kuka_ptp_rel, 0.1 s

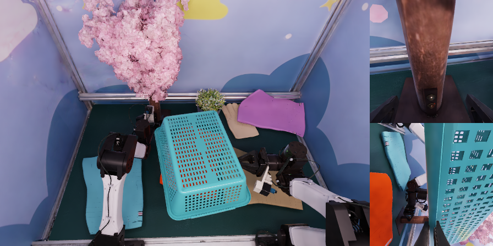R joints 1 71 26 50 -87 -87, 228 -127 238, 3 100 0, 2 0 100, 8. L joints -10 132 68 57 0 0, 587 203 80, 97 -17 -15, -17 -99 1, 91. Camera -125 78 885, 64 -3 -77, -3 -100 2

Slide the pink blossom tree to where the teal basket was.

R: GRIP(0.0)
L: PTP_REL {A1 0.04, A2 1.06, A3 1.52, A4 -0.20, A5 0.06, A6 -0.05}
L: GRIP(90.4)
